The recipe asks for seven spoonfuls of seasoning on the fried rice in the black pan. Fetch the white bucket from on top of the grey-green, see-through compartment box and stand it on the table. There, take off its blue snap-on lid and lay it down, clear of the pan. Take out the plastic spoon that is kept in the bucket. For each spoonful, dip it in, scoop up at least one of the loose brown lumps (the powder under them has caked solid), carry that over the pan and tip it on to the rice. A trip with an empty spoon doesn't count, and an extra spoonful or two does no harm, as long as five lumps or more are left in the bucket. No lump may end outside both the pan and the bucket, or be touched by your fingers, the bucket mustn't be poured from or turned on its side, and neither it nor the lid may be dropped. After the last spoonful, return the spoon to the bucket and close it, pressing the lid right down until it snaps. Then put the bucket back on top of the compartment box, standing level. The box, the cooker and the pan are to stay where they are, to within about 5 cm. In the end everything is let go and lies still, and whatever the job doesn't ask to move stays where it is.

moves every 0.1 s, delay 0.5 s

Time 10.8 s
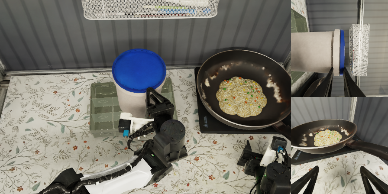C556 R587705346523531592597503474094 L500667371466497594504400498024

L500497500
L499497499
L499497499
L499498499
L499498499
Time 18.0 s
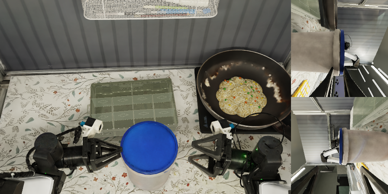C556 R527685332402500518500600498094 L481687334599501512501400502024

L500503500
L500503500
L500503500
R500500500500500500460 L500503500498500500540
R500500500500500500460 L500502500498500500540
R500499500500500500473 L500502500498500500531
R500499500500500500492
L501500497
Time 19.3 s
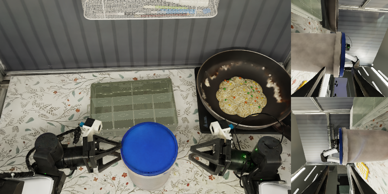C556 R527685332402500518500600498047 L481688334599501514501400505062

R479507506500501495500 L487490497501501501500
R478500508503502496500 L487484497502501502500
R484495509505503497500 L491480496503501502500
R492493510505503498500 L496477497504502502500
R496492510505503499500 L500480499503502503500
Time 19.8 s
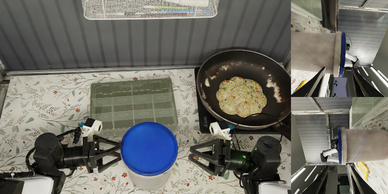C556 R524688331401503516502600493047 L479688334599502514501400506062

R498492509505502499500 L501481501503501503500
R497492507505502499500 L501480501504501503500
R497492506505501500500 L502480500504501502500
R497492506505501500500 L502480501504501502500
R497492506505501500500 L502480501504500502500
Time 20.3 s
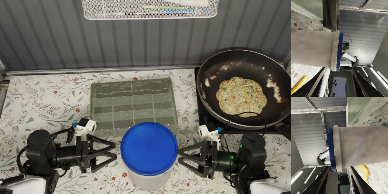C556 R520690332402506516505600492047 L477685333599505513504400508062

R497492506505501500500 L501481502505500502500
R498492505505501500500 L501483501505500501500
R499494503504501500500 L501485501505500500500
R500496502503501500500 L501486501505500500500
R500497501 L501486501506500500500
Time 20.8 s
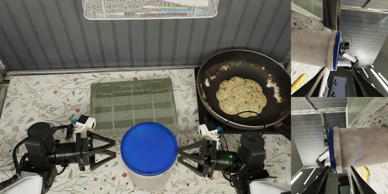C556 R519690332402506517505600492047 L477682334599508513507401510062

R499497500 L501485501506500500500
R499498500 L501486502506500500500
L501489501505500500500
L501496500
hold
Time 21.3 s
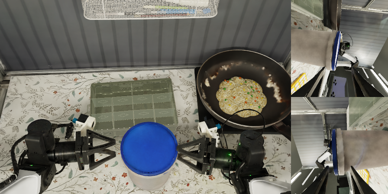C556 R519689334402506518505600495047 L477682334599509513508401510062

hold
hold
hold
R500499500500500500460 L500501500499500500487
R500499500500500500460 L500501500499500500487
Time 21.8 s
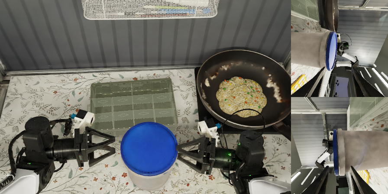C556 R518688334402506518505600496047 L477678334599508513508400504062

R500499500500500500474 L500501500499500500492
R500499499500500500478
R501499499500500500477
R500500499500500500477
R500502498 L501501499
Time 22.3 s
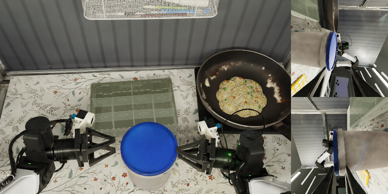C556 R518688334402506518505600496023 L477678334599508513508400504050

R500505497 L502501498
R500506497500500501490 L502501498
R500506497500499502490 L503502497
R500506497500499504490 L505502495
R500506497500499504490 L504502495
R500505496 L502502496
R500505496 L499501497
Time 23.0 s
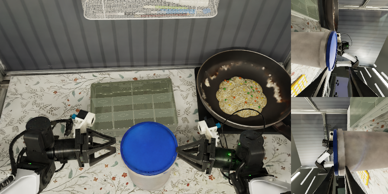C556 R518688334402506519505600497023 L478678334599508513508400505049

R500505497 L499500498
R500505497 L499500497
R500505497 L499500497
R500505497 L499500498
R500504498
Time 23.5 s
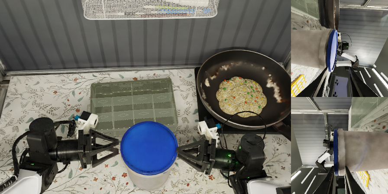C556 R518688334402503519502600498023 L479679333599509512508401506049

R500504498
R500504498
R500504498
R500504499
R500504499
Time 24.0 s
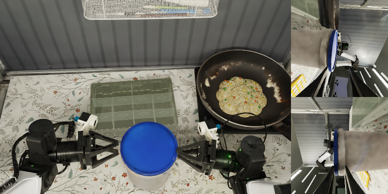C556 R518689333402501519501600499023 L479679333599509513508400505049

R500504499
R500504499
R500504499
R500503499
R500503499
R500503499 L501500500
R500503499 L503499500
R500503499 L505499501
R500503499 L508498501
R500503499 L510497501
R500503499 L511497502
R500503499 L508496503
R500503499 L508497503
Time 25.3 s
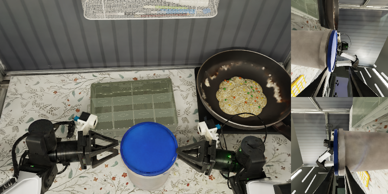C556 R518689333402501518501600499023 L479679333599508513508400505049

R499503499 L507495502
R499503499 L507492502
R499503499 L508489502
R499503499 L508486502
R499503499499500501490 L508483502
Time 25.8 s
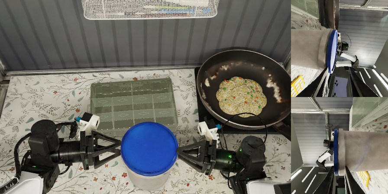C556 R519689333402501518501600499023 L481679333599509513508401507049

R499503499 L508480502503501499500
R499502499 L508479502504501499500
R499502499 L509479502504502499500
R498502499499500501490 L509478502504502499500
R498502499 L509479502504502499500
R498502499 L508483501503502499500
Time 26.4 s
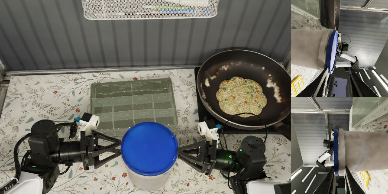C556 R519689333402501518500600499023 L481678333598509515508401508049

R499502499 L503488502
R499502499 L502492503
R499502499 L502492503
R499502500 L502492503
R499502500 L502493503
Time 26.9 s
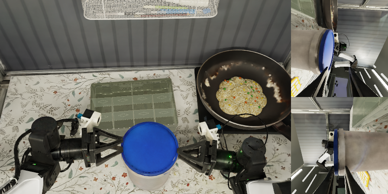C556 R519689333402500518500600499023 L483674333599508513508400505049

R499502500 L502496501
R499502500
R500502500
R500502501
R500502500
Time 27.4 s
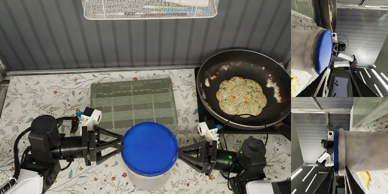C556 R519688333402499518499600500023 L483672333599508513507400505049

R500502501
R500502501
R500502500 L494499499
R500502501 L489498497
R500502500 L487499497
